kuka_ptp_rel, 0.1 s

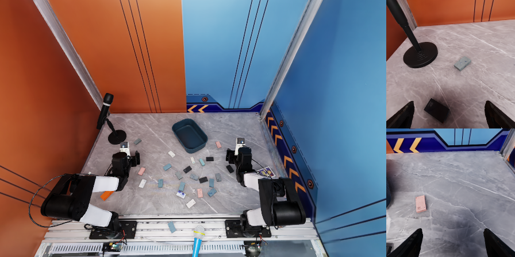R joints 3 82 23 31 4 2, 372 -303 84, 88 -4 -47, -5 -100 0, 78. L joints -7 87 19 42 -18 1, 368 309 74, 89 20 -41, 15 -98 -14, 88. Camera -126 -61 874, 64 0 -76, -1 -100 -1

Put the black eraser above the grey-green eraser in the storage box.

R: PTP_REL {A1 3.52, A2 -2.83, A3 2.86, A4 -11.21, A5 1.06, A6 2.17}
R: GRIP(38.4)
L: PTP_REL {A1 -4.04, A2 -1.78, A3 2.43, A4 -7.37, A5 0.10, A6 0.03}
L: GRIP(56.1)
